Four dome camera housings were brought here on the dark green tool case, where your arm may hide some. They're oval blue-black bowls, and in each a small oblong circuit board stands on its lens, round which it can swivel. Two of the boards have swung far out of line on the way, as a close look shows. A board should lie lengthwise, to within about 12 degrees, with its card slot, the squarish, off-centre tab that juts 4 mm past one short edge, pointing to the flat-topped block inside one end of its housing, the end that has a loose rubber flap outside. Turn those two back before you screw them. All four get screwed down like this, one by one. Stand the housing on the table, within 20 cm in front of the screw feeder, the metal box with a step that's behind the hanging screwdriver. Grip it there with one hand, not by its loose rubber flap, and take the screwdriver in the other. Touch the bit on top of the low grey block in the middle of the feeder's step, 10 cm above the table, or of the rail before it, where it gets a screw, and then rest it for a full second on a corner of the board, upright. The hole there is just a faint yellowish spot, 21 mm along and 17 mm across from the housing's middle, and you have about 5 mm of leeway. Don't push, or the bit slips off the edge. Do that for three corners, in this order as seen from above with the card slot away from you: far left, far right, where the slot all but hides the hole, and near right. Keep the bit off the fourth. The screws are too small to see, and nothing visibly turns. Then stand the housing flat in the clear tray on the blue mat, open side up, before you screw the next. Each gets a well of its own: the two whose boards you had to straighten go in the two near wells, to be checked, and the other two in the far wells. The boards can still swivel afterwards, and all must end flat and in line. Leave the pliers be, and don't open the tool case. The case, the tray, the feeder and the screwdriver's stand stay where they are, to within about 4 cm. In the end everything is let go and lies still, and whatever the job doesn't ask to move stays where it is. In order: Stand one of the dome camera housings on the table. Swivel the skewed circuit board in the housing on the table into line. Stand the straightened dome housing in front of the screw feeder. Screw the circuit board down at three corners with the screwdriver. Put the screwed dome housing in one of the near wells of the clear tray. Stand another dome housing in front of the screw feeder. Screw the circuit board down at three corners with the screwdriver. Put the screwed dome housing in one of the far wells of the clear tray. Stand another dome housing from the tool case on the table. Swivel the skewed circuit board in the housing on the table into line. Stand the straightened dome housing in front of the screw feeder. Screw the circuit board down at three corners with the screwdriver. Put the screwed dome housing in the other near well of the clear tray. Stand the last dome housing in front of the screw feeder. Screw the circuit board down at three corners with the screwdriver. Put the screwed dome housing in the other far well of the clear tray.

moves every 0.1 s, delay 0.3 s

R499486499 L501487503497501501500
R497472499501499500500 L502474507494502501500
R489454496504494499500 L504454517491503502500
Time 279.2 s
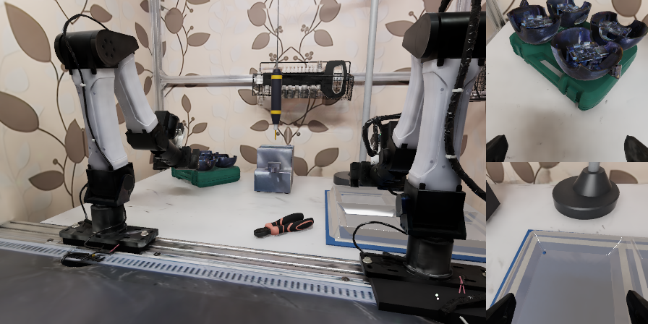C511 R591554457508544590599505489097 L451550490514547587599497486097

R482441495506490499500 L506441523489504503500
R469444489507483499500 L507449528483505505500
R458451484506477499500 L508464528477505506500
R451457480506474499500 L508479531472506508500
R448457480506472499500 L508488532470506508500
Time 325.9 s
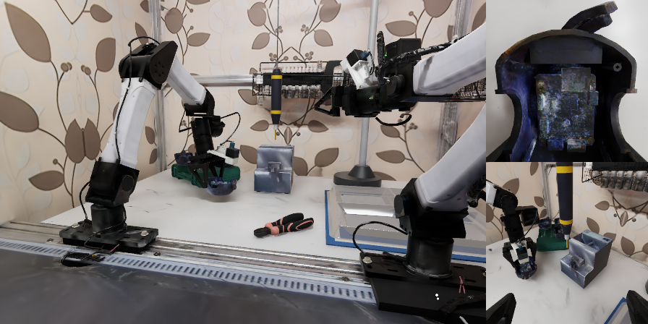C511 R555501440447514583584502554097 L477561474520597485455496411076

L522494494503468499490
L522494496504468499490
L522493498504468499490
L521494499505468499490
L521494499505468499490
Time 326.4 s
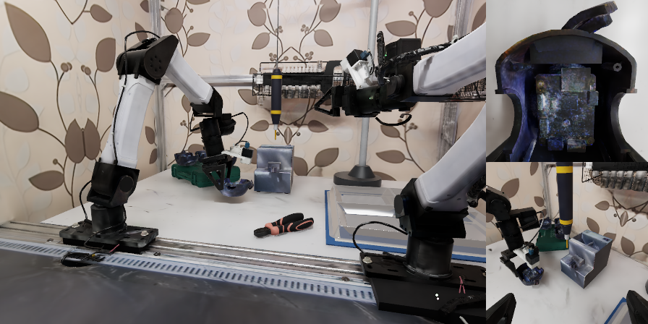C511 R555501440447514583584502554097 L486561468523597492488495401076

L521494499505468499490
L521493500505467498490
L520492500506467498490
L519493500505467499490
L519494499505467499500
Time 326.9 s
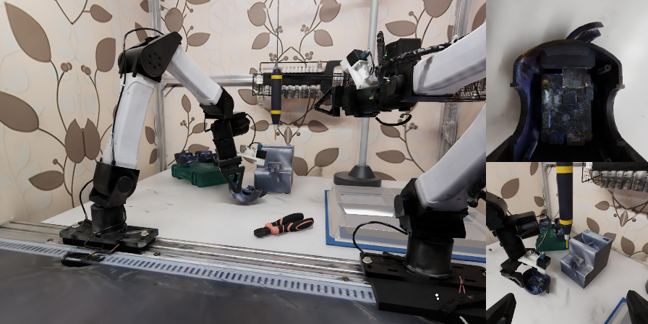C511 R555501440447514583584502554097 L495562464522598500522495403076

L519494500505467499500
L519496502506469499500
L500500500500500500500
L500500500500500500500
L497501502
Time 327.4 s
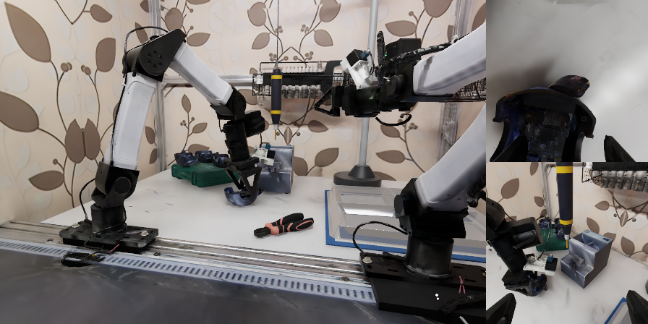C511 R555501440447514583584502554097 L504562459519598508554497416063

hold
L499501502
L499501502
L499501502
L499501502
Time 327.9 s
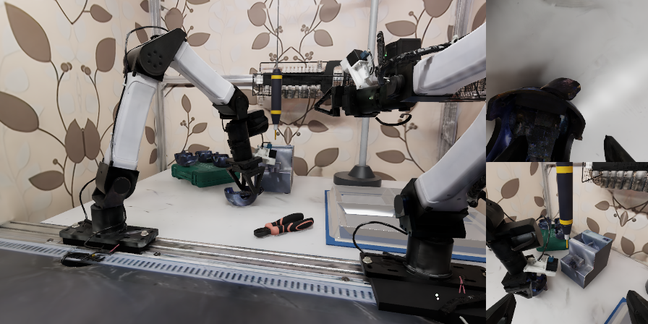C511 R555501440447514583584502554097 L505562459519598508556496417063

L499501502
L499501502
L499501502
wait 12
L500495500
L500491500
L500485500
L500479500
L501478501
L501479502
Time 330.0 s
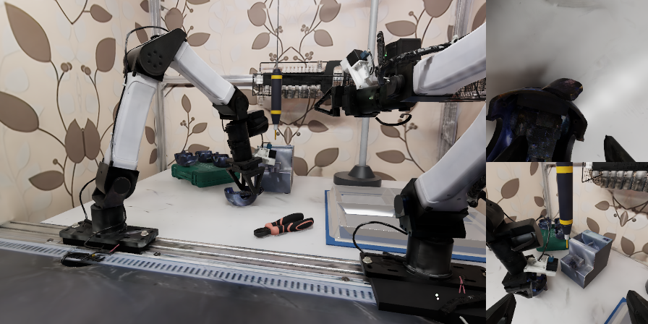C511 R555501440447514583584502554097 L504562459518598508557497418063

L493484502502505498500
L486486503503509498500
L480488503504513497500
L478489504504514497500
L483490504503514496500
